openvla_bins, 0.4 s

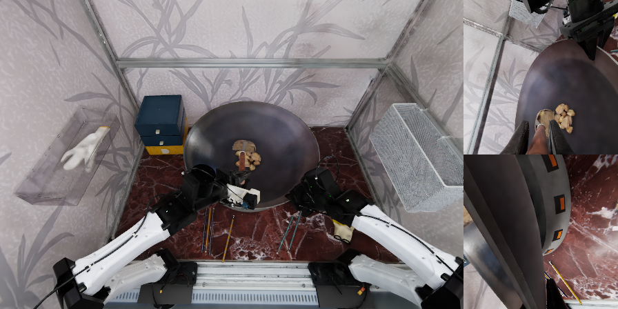R 210 159 781, -43 12 90, 37 93 6, 6. L 45 71 656, 78 -27 56, 3 92 40, 19. Camera 881, -1 -60 -80

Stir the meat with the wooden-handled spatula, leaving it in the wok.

127 128 126 126 127 129 0 147 145 106 117 128 103 0
